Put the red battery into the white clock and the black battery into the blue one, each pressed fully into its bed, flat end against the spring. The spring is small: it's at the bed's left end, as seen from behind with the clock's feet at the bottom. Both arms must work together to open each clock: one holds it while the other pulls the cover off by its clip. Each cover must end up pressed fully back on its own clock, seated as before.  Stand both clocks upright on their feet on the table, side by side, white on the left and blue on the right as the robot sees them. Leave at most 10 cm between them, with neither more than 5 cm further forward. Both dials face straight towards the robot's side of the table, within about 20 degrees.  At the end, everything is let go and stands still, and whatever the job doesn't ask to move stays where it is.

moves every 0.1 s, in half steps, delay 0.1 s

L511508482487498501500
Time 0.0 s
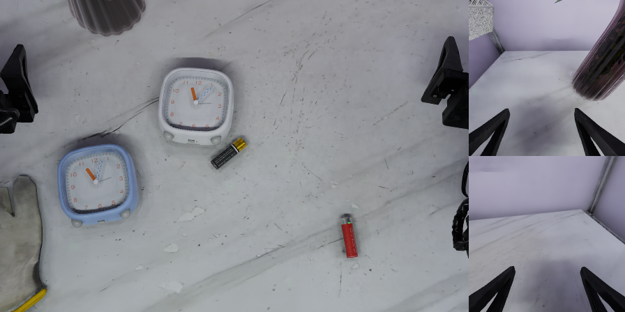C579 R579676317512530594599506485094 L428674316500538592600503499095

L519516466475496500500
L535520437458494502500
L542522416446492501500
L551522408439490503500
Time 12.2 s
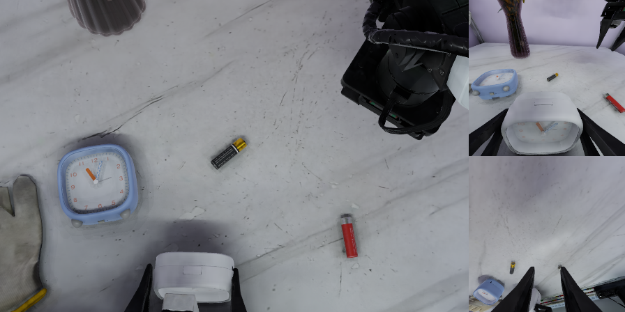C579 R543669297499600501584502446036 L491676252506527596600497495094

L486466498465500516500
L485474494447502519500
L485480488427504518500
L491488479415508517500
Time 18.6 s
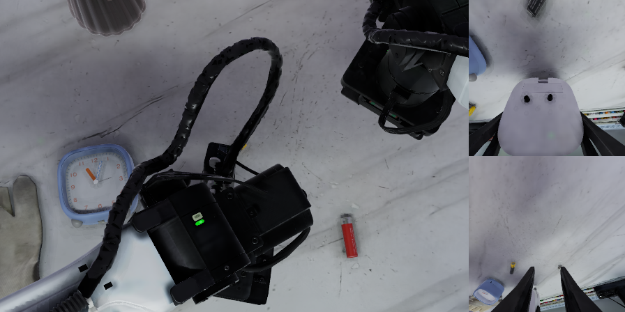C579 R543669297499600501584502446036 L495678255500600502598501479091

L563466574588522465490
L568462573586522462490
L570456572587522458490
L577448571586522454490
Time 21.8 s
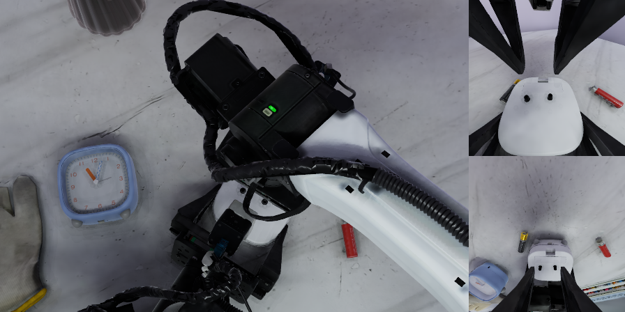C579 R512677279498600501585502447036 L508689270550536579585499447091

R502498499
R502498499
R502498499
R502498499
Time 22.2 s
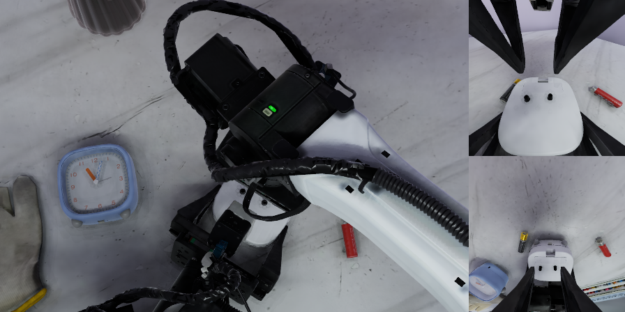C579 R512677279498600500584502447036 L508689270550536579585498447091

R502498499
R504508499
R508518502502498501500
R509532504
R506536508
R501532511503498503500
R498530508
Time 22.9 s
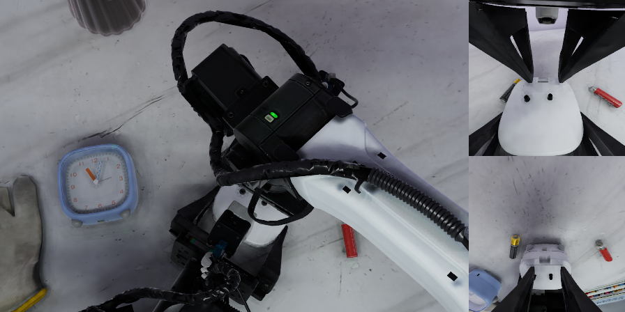C579 R514682278499600499584500446036 L508689270550536579585498447091

R498520508502498501500
R498514506
R498510506
R498508508
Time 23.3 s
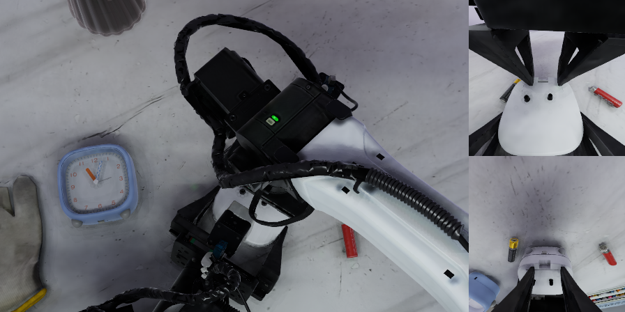C579 R513683278499600500584501446036 L508689270550536579585498447091

R498508508
R498508508
R498508508
R498508508
R498508508
R498508506
R498508506
R498508506
R498508506
R498508506
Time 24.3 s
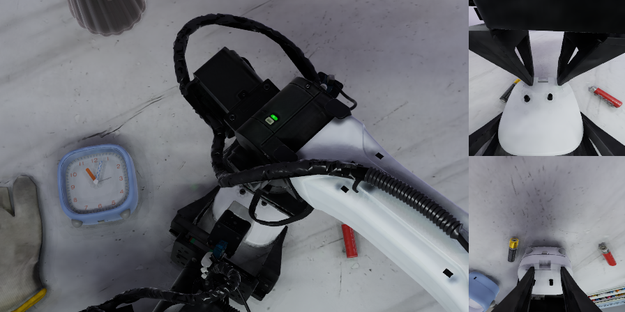C579 R513683278499600499585500447036 L508689270550536579585498447091

R499508504
R499506504
R499506504
R499506504
R499506504
R499506504
R499506504
R499506504
R498508506502500501465
R497508505502500501465
R497508503500500500486
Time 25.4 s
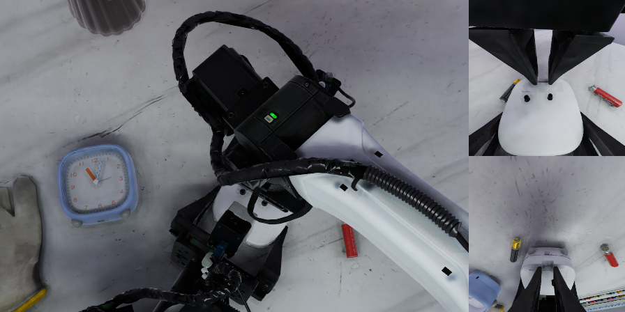C579 R513683279498600500585502447015 L507689270549536579585499447091

R499508502499502498487
R500500500501502498487
R500490500502502501487
R502476501
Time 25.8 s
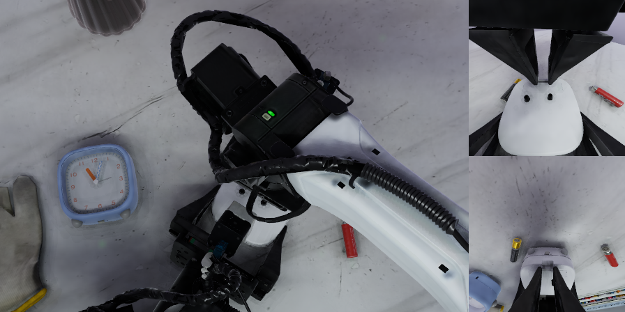C579 R513683279499600499585501447015 L507689270549536579585499447091

R502464499
R502448499
R505434497502502501490
R503430497
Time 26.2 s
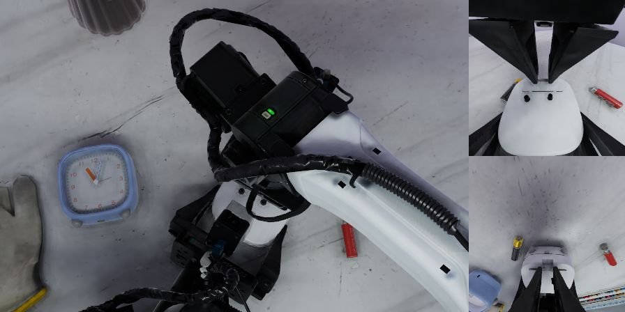C579 R512681279499600499585501448015 L507689270549536579585497448091

R505434497
R510456486
R513470481
R513476481
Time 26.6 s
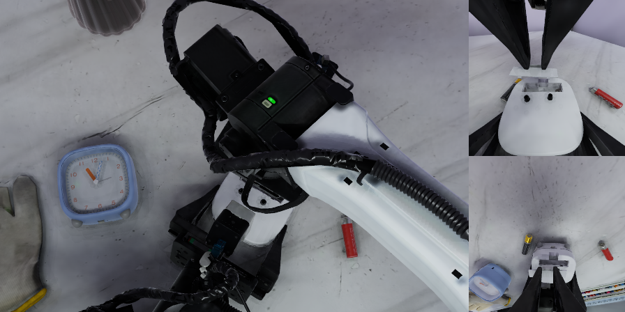C579 R511677281498600502585503448015 L507689270549536579585497448091

R511476482
R513476483
R511476482
R511476482
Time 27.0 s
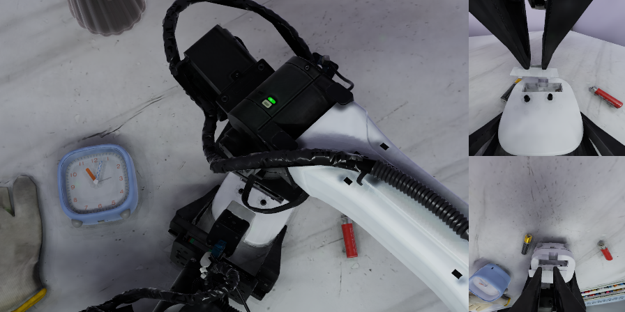C579 R511677281498600502585503448015 L507689270549536579585498448091

R511476482
R510476484
R505476489
R502478494
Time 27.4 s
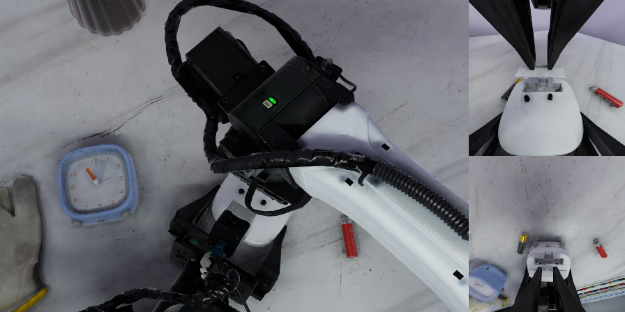C579 R513676279500600500585500448015 L507689270549536579585498448091

R499486498
R496494499
R496500501
R496500501
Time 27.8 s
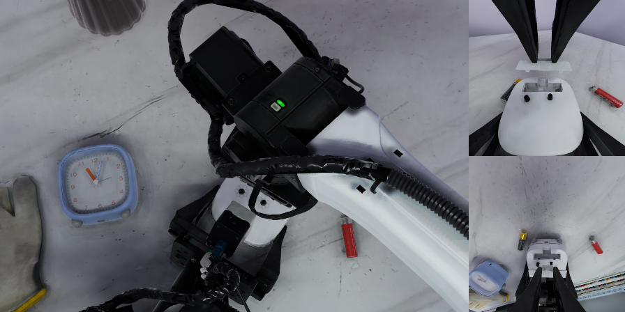C579 R513674279499600500585501447015 L507689270549536579585498448091

hold
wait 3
R522498512500496500490 L502498501498500501514
R545494524500494500490 L502498501498500501505
R584488544500490500490
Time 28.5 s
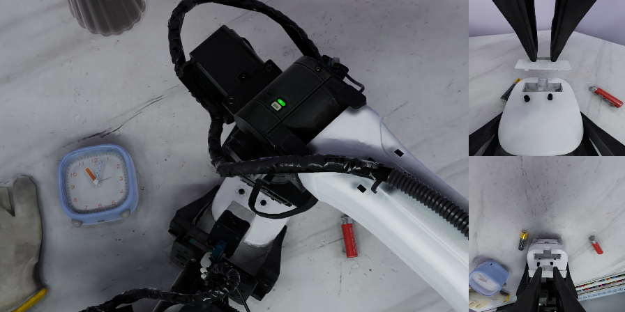C579 R515673280499600501585502447015 L507692269549540577584500446093

R612484556500488500490 L504482507504498493500
R629494560495486497490 L504476507504496493500
R631506559491486496490 L506470508504496491500
R630512556489484495490 L503466505502496492500
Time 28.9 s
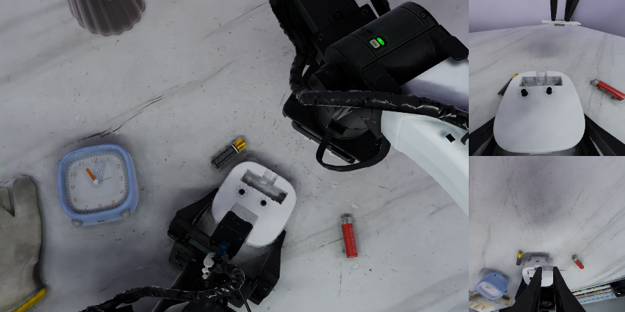C579 R534670292498600502584503446015 L507692269549541577584500446093

R627510560488484497490 L501462502502496494500
R610512555490486497490 L500450500501498496500
R595516547490490499490 L500438500501496496500
R559512528494492500490 L502434499499498498500
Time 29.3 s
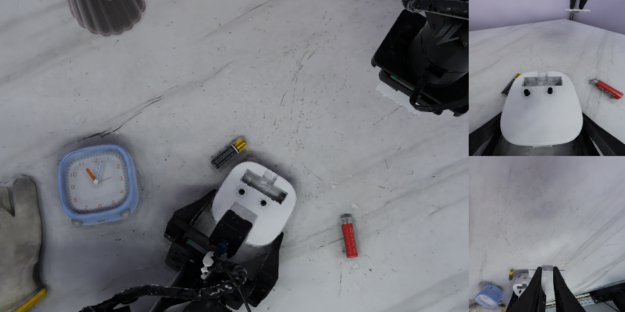C579 R555668304499600502584502445015 L506688268548544576584501446093

R532506519496494501490 L503436497494498498500
R507506504496494501490 L501444498489498503500
R496508499496494501490 L500448500484498506500
R493516494494494500490 L498450499481496510500
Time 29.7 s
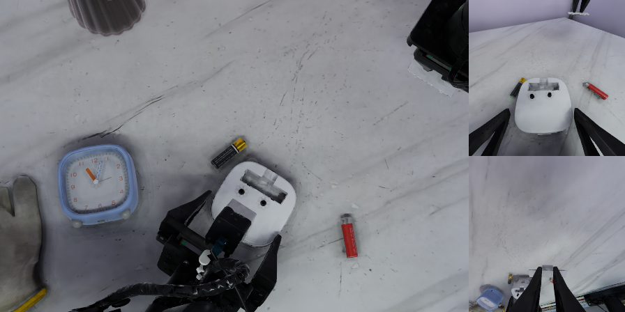C579 R559666307499600504584503445015 L505681267547550572584500445094

R495518495494496500490 L496450499476496512500
R495518495494496500490 L502466499475494516500
R495518495494496500490 L507482496475490518500
R495518495494496500490 L524498494472478522483
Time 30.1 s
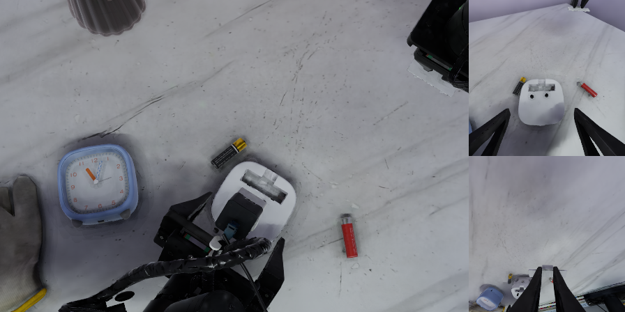C579 R559666306499600504584503445015 L506676265542564565584499446094

R495516497496496501490 L535506493467468524483
R497514495 L552512489458456526469
R497508497 L558516484450450526478
R498506499 L554518483442442526467
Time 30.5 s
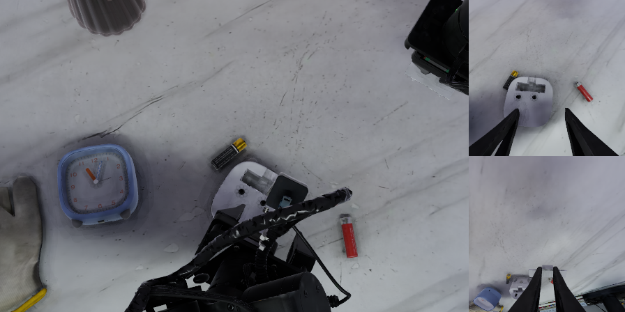C579 R559668306499600501585502447015 L517678265522581554592501461056

R499502502 L542522482437438527477
L531522477430436523487
L524522473422434521500
L521520481426438514500
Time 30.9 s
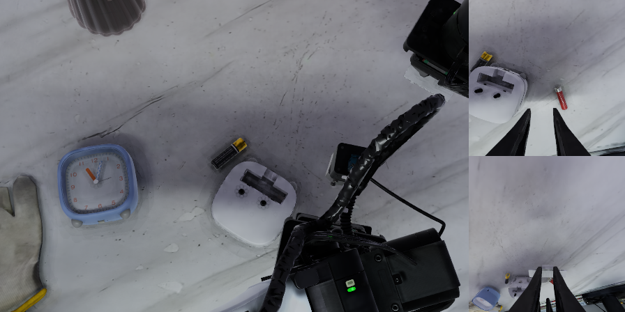C579 R559669306499600501585502447015 L530680263503596527599500488033

L527520484432444507500
L523512490456466501500
L525504498478482496500
L515498500493494496500
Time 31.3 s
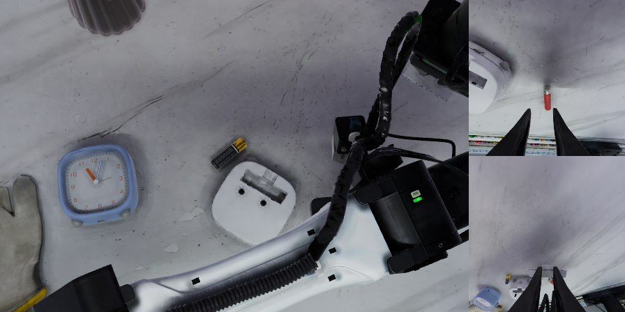C579 R559669306499600502585502447015 L535683263500600500599500511033

L513496505
L508500508
L510502511
L509502513507500498500
